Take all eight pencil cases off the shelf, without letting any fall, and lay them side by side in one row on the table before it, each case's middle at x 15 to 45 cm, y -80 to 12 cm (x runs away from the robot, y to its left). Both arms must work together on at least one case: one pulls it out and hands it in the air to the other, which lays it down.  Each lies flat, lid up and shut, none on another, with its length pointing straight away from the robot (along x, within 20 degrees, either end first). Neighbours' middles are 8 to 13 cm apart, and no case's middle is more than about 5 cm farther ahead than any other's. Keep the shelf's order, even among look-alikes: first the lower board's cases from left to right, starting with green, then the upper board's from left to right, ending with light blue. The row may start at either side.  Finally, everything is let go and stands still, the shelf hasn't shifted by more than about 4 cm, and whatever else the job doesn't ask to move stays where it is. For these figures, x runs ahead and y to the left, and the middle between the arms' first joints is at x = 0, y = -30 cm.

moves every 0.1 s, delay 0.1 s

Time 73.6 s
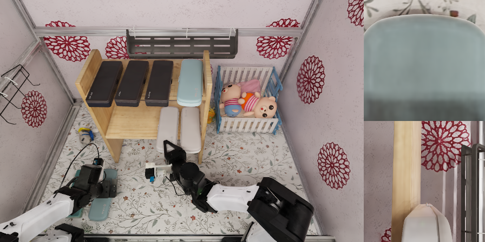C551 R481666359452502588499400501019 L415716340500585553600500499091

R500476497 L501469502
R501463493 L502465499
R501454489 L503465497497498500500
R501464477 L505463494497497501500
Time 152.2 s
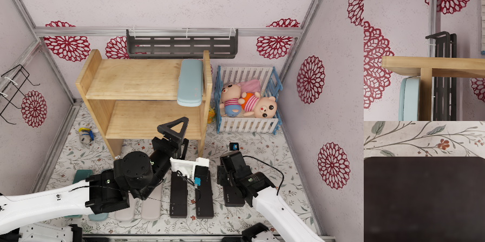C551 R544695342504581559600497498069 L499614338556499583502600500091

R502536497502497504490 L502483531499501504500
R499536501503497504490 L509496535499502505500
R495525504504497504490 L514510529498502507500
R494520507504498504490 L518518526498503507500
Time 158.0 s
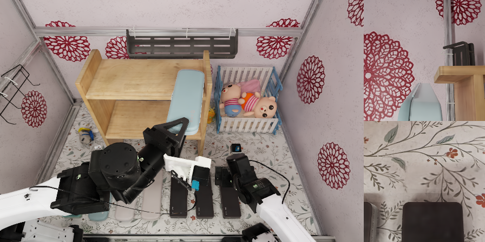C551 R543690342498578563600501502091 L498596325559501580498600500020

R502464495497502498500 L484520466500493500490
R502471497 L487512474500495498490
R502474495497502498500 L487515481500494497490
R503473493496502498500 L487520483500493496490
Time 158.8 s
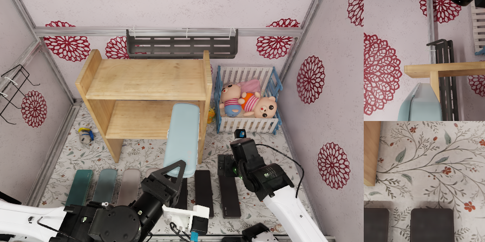C551 R542668343498577563600502502091 L498613306557503582493600501020

R504477493496502498500 L492521496499494494490
R503478493496502498500 L494520498499495493490
R503476492496502498500 L498525498499496493490
R502466494497502498500 L501540498499496496490
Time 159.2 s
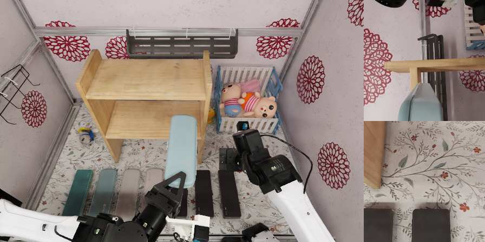C551 R542658342498578563600501501091 L497622305554502584495600501020

R501474495 L501531497500497497490
R499480492497502498500 L506530497500497497490
R496483491496502498500 L509531498500497496490
R492477492497502498500 L512539498500497497490
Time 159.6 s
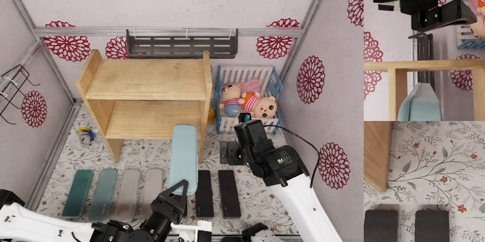C551 R540649342498578562600501502091 L500634305552501586497600500020

R496483494498503499500 L508531498
R493489492498503498500 L510528499
R489493490497504498500 L514525501500498497490
R481491490498503498500 L519533501500498498490
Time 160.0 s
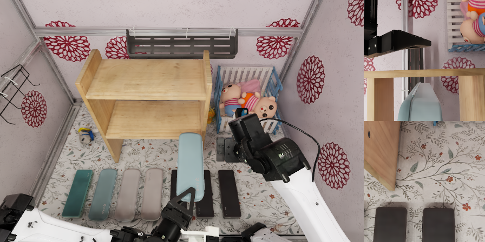C551 R537644341497579562600501503091 L505643304552501586497600500020

R478495491499505499500 L522536502
R479501491500506498500 L520530504
R482504492500507498500 L517520504
R487502494501507498500 L515512503500499497490
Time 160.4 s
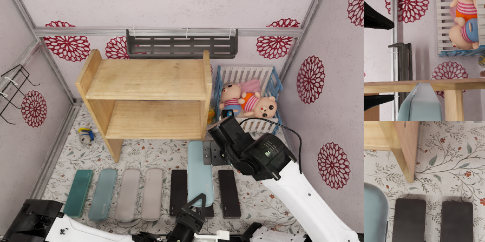C551 R525644337495580560600501507091 L513656305550502587495600500020

R495499497501508499500 L511503501500499496490
R497498498502507499500 L509501500500500496490
R497499499502506499500 L507501501
R495500498501504498500 L507502501
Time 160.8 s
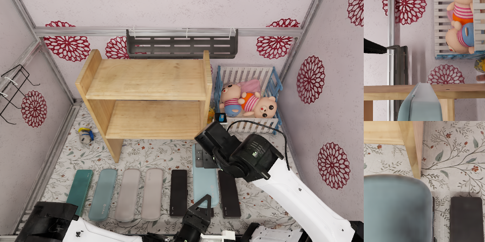C551 R522645336497580560600501504091 L516657305550501587497600500020

R496501498501504498500 L508503501
R496501499501504498500 L507504501
R497501498501504498500 L507504501
R497502499501503498500 L507504501
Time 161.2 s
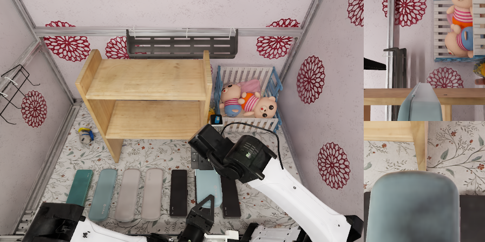C551 R519646336497580560600502503091 L519659305550501587499600500020

R499501499501503497500 L505503501
R501500500501503497500 L502501500
R502500501501503497500
R503499501501503497500
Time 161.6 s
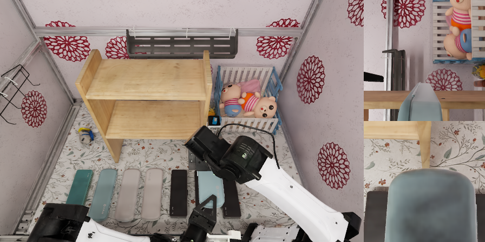C551 R518646335497580560600502502091 L520660306550501587499600500020

R504499500501503497500
R504499500501502497500
R503498500501502498500
R503498500
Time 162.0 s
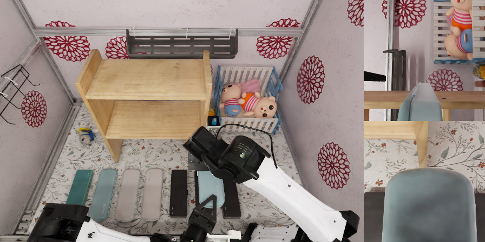C551 R518647335499580560600500501091 L520659306550500587499600500020

R502498500
L500502500
L500502500
L500502500
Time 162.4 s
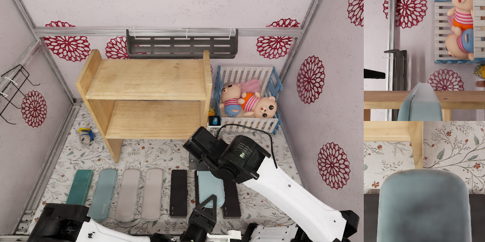C551 R519646335500580561600500500091 L520659306550500587499600500020

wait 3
R499508500
R499516500
R499524500
R499524500
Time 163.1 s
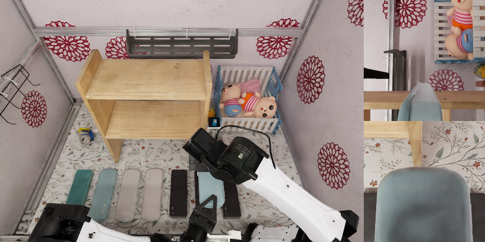C551 R519650335502580559600498500091 L520659306550500587499600500020

R498519501
R497515502502500503500
R497512502502500503500
R497510502502500502500
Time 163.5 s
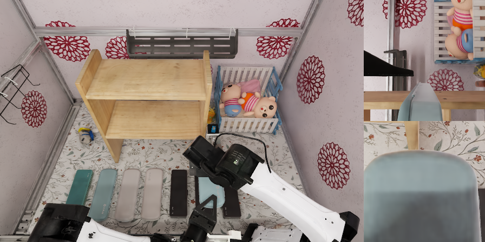C551 R520656335502580559600497500091 L520659306550500587499600500020

R497510501
R498510501
R499510501
R500508501
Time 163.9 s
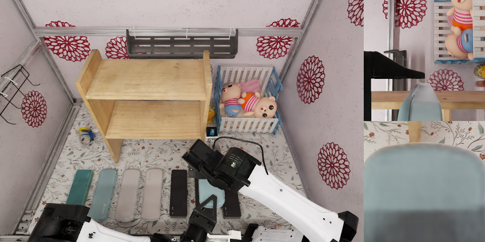C551 R519659335502580560600498500091 L520659306550500587499600500020

R500505501
R500503501
hold
R500502500
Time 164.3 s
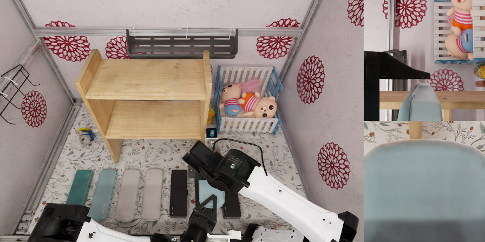C551 R519660335501580560600498500091 L520659306550500587499600500020

R501502500
R501502500
hold
hold
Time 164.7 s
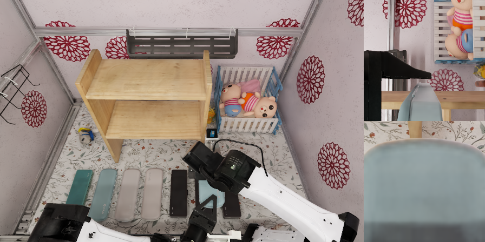C551 R519660335501580560600499500091 L520659306550500587499600500020

R500501500500500501460
R500501500500500501460
R500501500500500500460
R500500500500500500460
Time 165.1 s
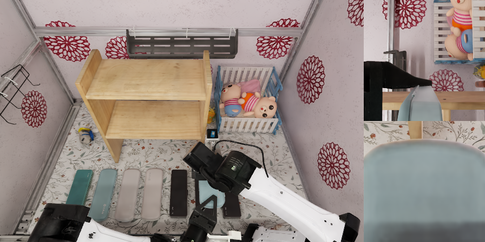C551 R519661335501579561600499500074 L521660305550500587498600500020

R500500500500500500460
hold
L499500501500500500540
L499500501500500500540
L499500501500500500540
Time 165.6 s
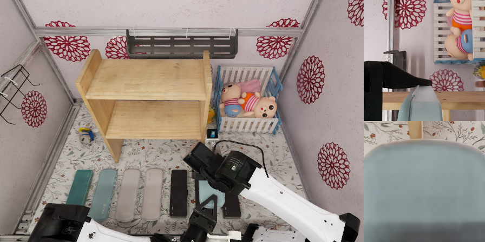C551 R519661335501579561600499500074 L521660305550500587498600500043

L499500501500500500535
L499500501500500500529
L499500501500500500512
hold
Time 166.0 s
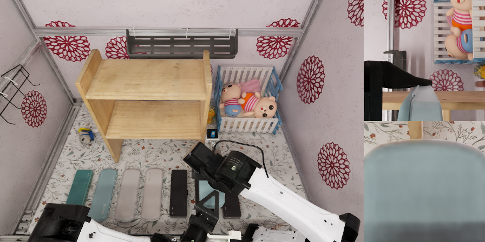C551 R519661335501579561600499500074 L521660306550500587498600500091

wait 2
R505500507 L502500494
R510500513 L505500487
R518503518 L505500482
R521505519 L506499479
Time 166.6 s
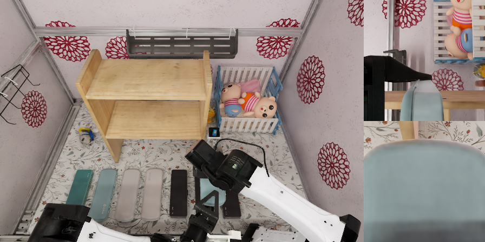C551 R523661339503579561600499496074 L521660304550501587498600501091

R522511514499495501490 L500499484
R522515509499493501490 L492499492
R522521503500493501490 L484499500
R521524499500492502490 L478498505
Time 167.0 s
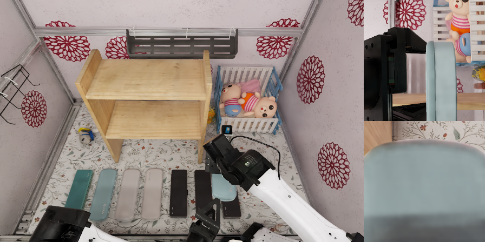C551 R533666342505580560600498494074 L520661300551501586497600501091

R514519499501493502490 L479493505499499497500
R514519500501493502490 L477488508499499495500
R515520502501493502490 L475489511499499495500
R515521501501493502490 L476491512499499496500
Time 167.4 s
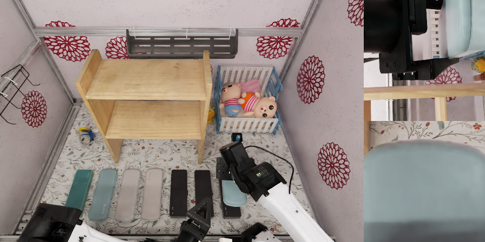C551 R542674340505580560600498495074 L514662302551502586495600501091

R517521502501493502490 L476490511499500496500
R516522503502492503490 L475490511499500496500
R515520504502492503490 L476492510499501496500
R515521506502492502490 L476492511499501496500
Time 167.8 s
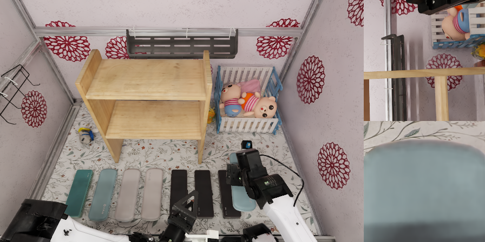C551 R552683339506581559600498493074 L505661307549502587495600501091

R515521508503491502490 L477493510499501496500
R514521509504491502490 L479494509499501496500
R516521509504491502490 L479494509499502496500
R516520511505489502490 L479494509499502497500
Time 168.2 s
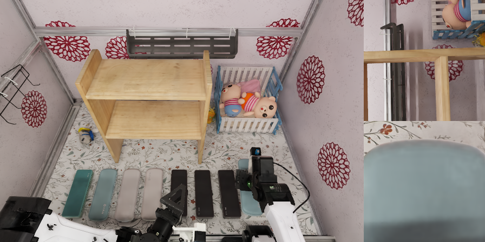C551 R561693338507582557600498491074 L497661311548502588496600501091

R516519512506490502490 L479495509499502497500
R514522513506490501490 L480495508500502497500
R509525513506489501490 L481498508
R506522513506489501490 L484499506
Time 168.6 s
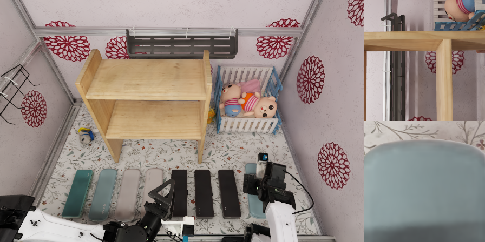C551 R569703338506582556600499491074 L489660315548501588498600500091

R502518513507491501490 L487496505
R499513515508492501490 L490495504
R497510514508493501490 L492497503
R497508513508494501490 L493499502
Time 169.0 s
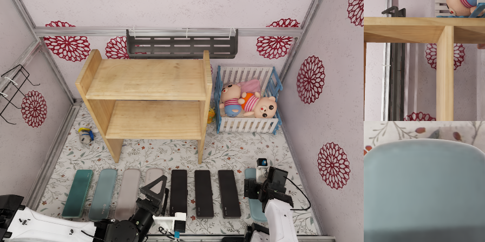C551 R571714338503583556600500495074 L483659317549500587501600500091

R497503512507495501490 L496500501
R497502510506495501490 L496501501
R497501510506496501490 L497500501
R496503508505496502490 L496500501
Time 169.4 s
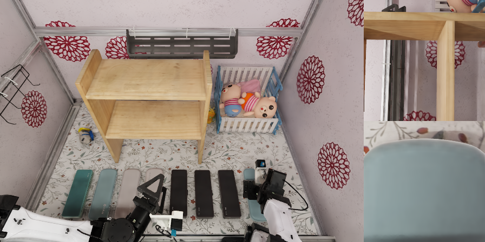C551 R572716339503581558600499496074 L482659318549500587500600500091

R496505506504496502490 L496499501
R496505506504496502490 L496499501
R496504507504496502490 L496499500
R495500507504496502490 L498500500
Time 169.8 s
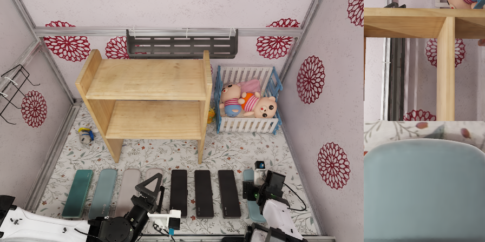C551 R572719339503581558600499497074 L480659319549500587500600500091

R495497507504496502490
R495496507504496502490
R495497505503496502490
R495497504503496502490
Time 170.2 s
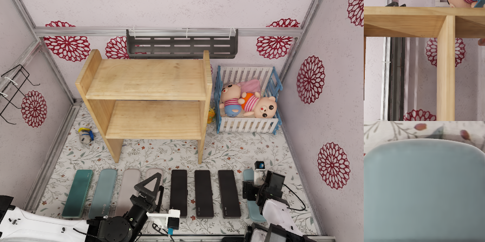C551 R572719340503581559600498496074 L480659319549500587500600500091

R494498504502496502490
R495498503502497502490
R497499502501498502490
R498499501
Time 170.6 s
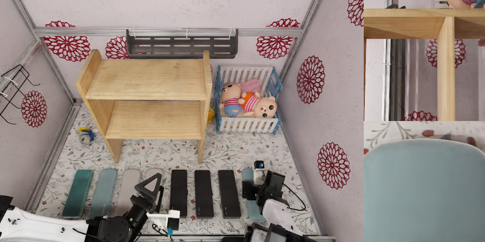C551 R571719341501580560600500499074 L480659318550500587499600500091

hold
hold
R501499501500500500518
R501500500500500500518
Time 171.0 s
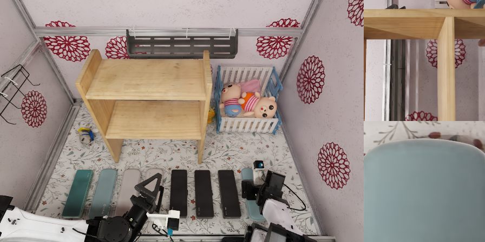C551 R570719341499580561600501500075 L480659318550500587499600500091

R501500500500500500516
hold
hold
hold
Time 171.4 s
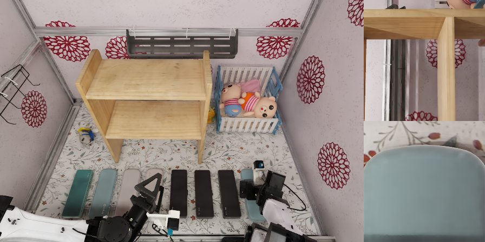C551 R570719341499579561600501500091 L480659318550500587499600500091

R501492499
R501484499
R502469498
R502459496
R500456491
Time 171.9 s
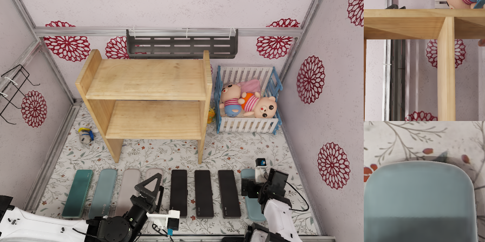C551 R572712342501577563600499500091 L480659318550500587499600500091

R496458486495499502500
R493467483493499503500
R492474483493499503500
R493489485493500503500
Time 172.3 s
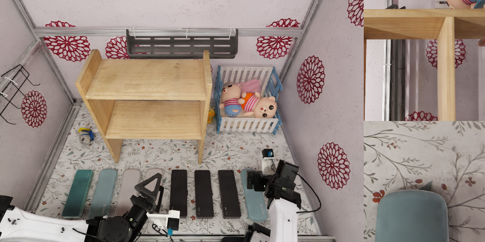C551 R573694342502576565600498500091 L480659318550500587499600500091

R494498487494500503500
R496503490495500502500
R497501494497500502500
R498499496
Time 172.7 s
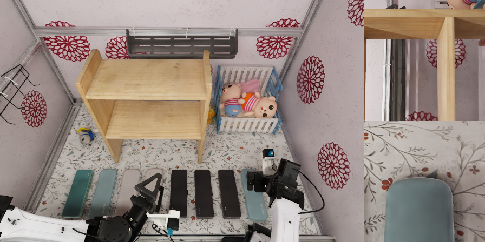C551 R572694339500579561600500500091 L480659318550500587499600500091

R499498498
R499497499
R499497500
hold
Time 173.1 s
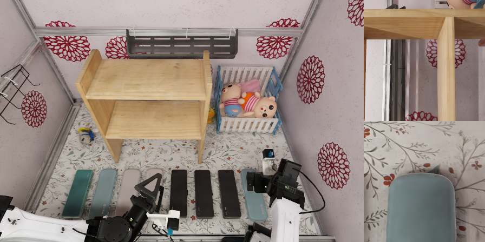C551 R572694339499579561600501500091 L480659318550500587499600500091

hold
hold
hold
hold
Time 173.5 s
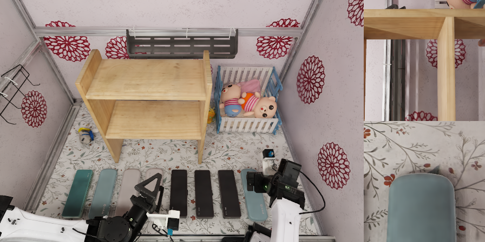C551 R571694339499579561600501500091 L480659318550500587499600500091

hold
hold
hold
hold
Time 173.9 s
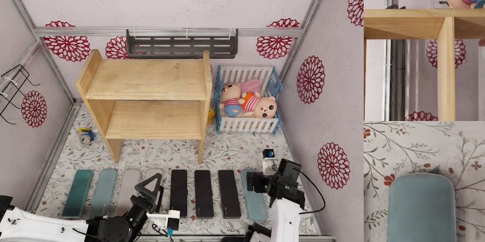C551 R571694339499579561600501500091 L480659318550500587499600500091

hold
hold
hold
hold
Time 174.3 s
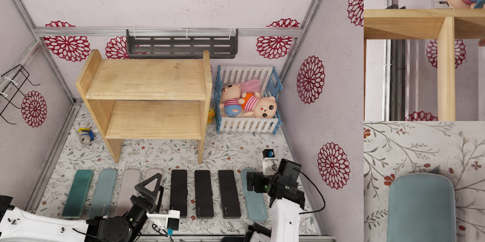C551 R571694339499579561600501500091 L480659318550500587499600500091

hold
hold
hold
hold
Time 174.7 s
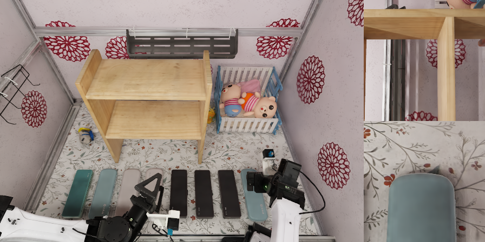C551 R571694339499579561600501500091 L480659318550500587499600500091

done
